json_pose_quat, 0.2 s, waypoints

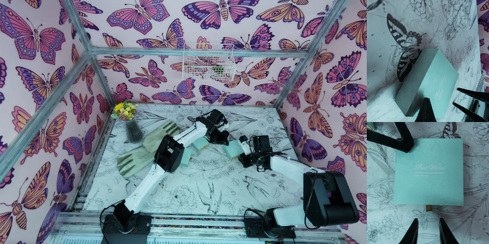R 314 -245 45, 46 19 -87, 38 -93 -1, 30. L 400 -176 49, -10 -71 -70, -39 -62 68, 0. Camera -120 68 861, 64 1 -77, 2 -100 1
{"right": {"position": [0.314, -0.245, 0.045], "rotation": [0.053, -0.948, -0.186, -0.252], "gripper": 0.030}, "left": {"position": [0.400, -0.176, 0.049], "rotation": [0.386, 0.899, -0.203, 0.033], "gripper": 0.000}}

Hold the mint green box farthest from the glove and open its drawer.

{"right": {"position": [0.324, -0.240, 0.035], "rotation": [0.051, -0.945, -0.184, -0.265], "gripper": 0.029}, "left": {"position": [0.402, -0.176, 0.041], "rotation": [0.387, 0.898, -0.207, 0.038]}}
